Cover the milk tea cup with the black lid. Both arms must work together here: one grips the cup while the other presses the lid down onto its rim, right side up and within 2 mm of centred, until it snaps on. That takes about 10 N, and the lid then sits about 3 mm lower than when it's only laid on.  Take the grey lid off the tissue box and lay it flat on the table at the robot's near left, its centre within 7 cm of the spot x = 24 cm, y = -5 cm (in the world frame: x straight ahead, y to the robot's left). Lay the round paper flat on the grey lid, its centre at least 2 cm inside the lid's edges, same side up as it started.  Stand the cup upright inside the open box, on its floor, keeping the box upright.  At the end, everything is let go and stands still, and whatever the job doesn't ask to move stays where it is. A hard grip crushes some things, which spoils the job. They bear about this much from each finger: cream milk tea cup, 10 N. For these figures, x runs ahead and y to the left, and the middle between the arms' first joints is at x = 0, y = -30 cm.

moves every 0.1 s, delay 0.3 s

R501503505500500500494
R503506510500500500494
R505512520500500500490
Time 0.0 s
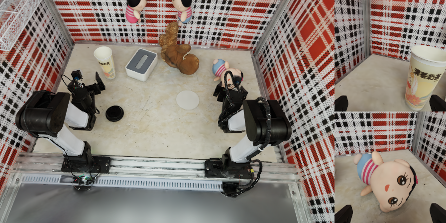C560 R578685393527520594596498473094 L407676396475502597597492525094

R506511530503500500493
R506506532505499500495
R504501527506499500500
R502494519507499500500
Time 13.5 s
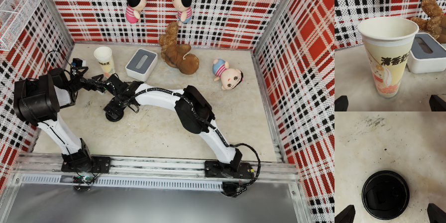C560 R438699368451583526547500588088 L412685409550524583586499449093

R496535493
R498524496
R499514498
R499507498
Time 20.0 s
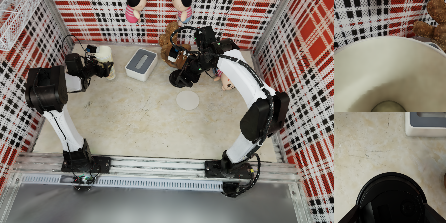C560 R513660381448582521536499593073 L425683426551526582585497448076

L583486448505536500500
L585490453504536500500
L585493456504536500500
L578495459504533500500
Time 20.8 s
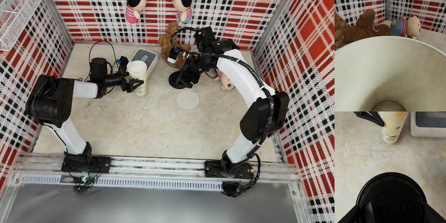C560 R512660379446582518534501594073 L472679396589525537539495408076

R489501504 L506504495506506498500
R475502508 L503496496508505497500
R463500512 L502493496508505497500
R459500515 L502496495506504497500
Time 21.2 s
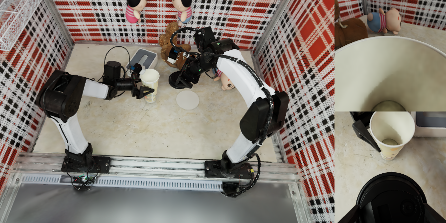C560 R512660380446583518534502594073 L483686391593528523526493404076

R461501517503503500500 L501499494505504497500
R472501515503504499500 L501499494505504498500
R480499513503504500500 L500500493504504498500
R489497510503504500500 L500500493503504498500
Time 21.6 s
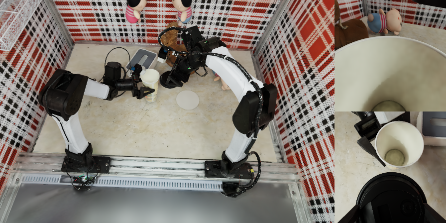C560 R501663382446583515531504595073 L484687392593526524526495404076

R495495508503503500500 L500500493503504498500
R497495506503503500500 L500500492502504499500
R497495505503502500500 L500500492502503499500
R497496504503502499500 L500500492502503499500
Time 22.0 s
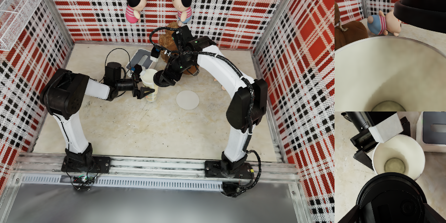C560 R495664385446583515532504595073 L484687392594525524525497403076

R497496504503502499500 L500500493501503499500
R497497503 L500500494
R498498503 L500499495
R500500502 L500500497
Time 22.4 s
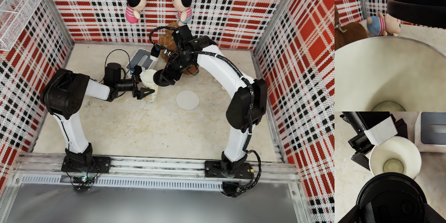C560 R495663385447583516533503594073 L484687391594524523524499403076

hold
hold
hold
hold
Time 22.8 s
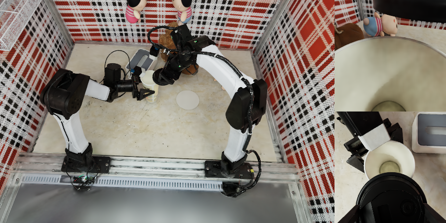C560 R495663386447583519535501594073 L484687390595523521522499402076

R495502501500499501500
R491503502500499502500
R480507505501499504500
R471509507501500506500
R468511508501500506500
R469512508501500506500
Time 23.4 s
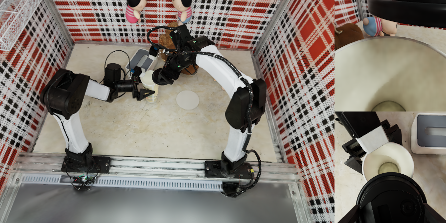C560 R493664387447583519534500594073 L484687390595523521522499402076

R478511507501500504500
R485509505501500503500
R491506504
R493506503
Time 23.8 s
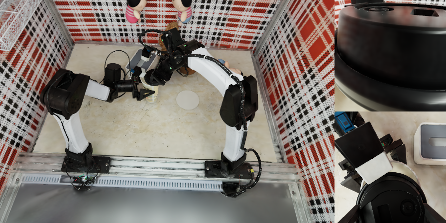C560 R484668389444580520534501594073 L484687390595523521522499402076

R494506502
R496505502
R498504502499501498500
R499504502498501496500
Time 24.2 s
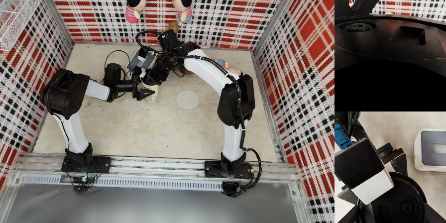C560 R481669390442579521534500594073 L484687390595523521522499402076

R499505501497501494500
R500506501497500493500
R502508500498500494500
R503510499498500496500
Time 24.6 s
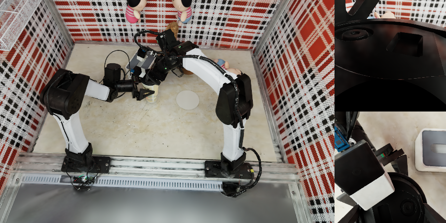C560 R480669390443580519534501594073 L484687390595524521522498402076

R504511499499500497500
R505513498498500496500
R505515498498500496500
R506517498498500496500
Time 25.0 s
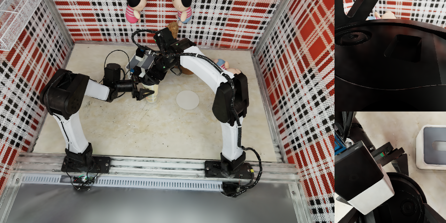C560 R480670390446582518534502594073 L484687390595524521522498402076

R506519497497500495500 L500499500
R506520497497500495500 L500498500
R506519497493500496514
R506519497489500497505
R506519497489500498500
R507518495489500498500
R508518491498500495500
R508518491507500492500
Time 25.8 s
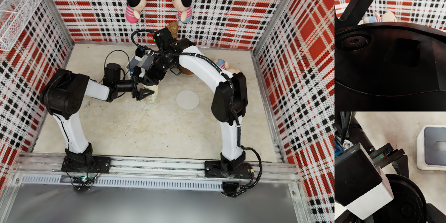C560 R479670391446582517534503594081 L484687390595524521522498402076

R509518493508501491500
R510517494506501491500
R510516495497500493500
R510515496490500496500
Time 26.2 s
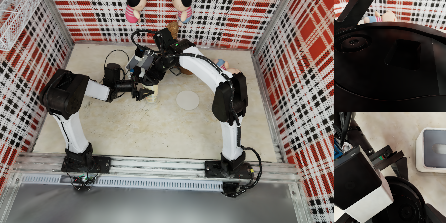C560 R478670391445581520534500594078 L484687390595524521522498403076

R509510496491500497500 L501500501
R508505496493500498500
R508505495495499498500
R508505495495499498500
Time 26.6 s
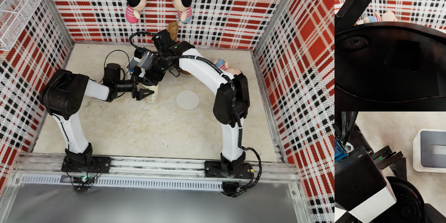C560 R478670391446581522534497594078 L483687390595524521522498403076

R507505496496500499500
R506505497496500499500
R506505498497499499500
R506505498497499499500
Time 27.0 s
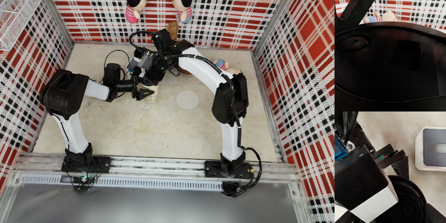C560 R479670390447582520534499594078 L483687390595524521522498403076

R505504498497500499500
R504504498
R503504498
R502504498
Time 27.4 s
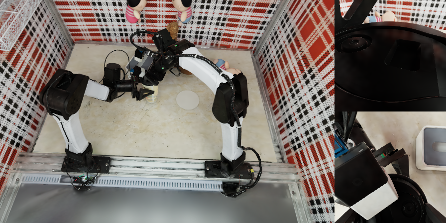C560 R479670390446582519534500594078 L483687390595524521522498403076

R502504498
R502503498
R502503499
R502503499
R502503499
R501503499
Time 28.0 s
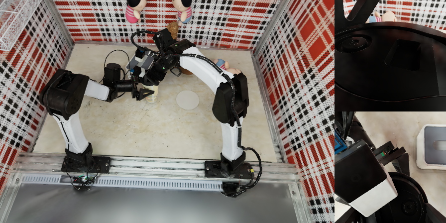C560 R480670390446582518534501594078 L484687390595524521522497403076

R501503499
R501502499
R501502499
R501502499
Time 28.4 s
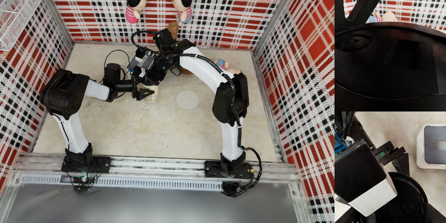C560 R480670390447583518534501594078 L484687390595524521522498403076

R501502500
R501502500
R501502500
R501502500
R501502500
R501502500
R500499500
R500496500501500500500
R500490500501500500508
R500484500500500500508
R506483499501500500509
R509482499
R525481495503501503506
R542480489502502503500
R560490488501509501500
